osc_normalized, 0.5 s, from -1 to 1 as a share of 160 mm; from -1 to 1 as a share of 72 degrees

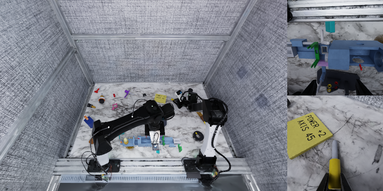R 509 -225 18, 65 56 -52, 64 -76 -2, 16. L 129 -11 206, -7 -10 -99, 0 99 -10, 58. Camera -132 55 878, 63 0 -78, 0 -100 0

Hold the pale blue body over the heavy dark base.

[-0.003, -0.001, 0.155, 0.000, 0.002, 0.000, 0.95, 0.000, 0.000, 0.000, 0.000, 0.000, 0.000, -0.21]
